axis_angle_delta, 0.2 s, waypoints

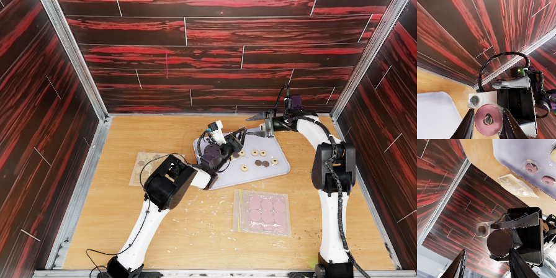R 515 -109 177, 7 97 -22, -83 -7 -56, 46. L 504 -80 160, 75 -63 20, -49 -33 81, 29. Camera -126 52 899, 63 0 -78, 0 -100 0

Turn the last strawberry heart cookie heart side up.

right position: 0.5 -2.8 -2.4; rotation: -0.51 -0.77 0.38 2.3; gripper: 4.7
left position: -0.2 1.2 -0.2; rotation: 0.98 0.18 0.13 3.4; gripper: 2.6
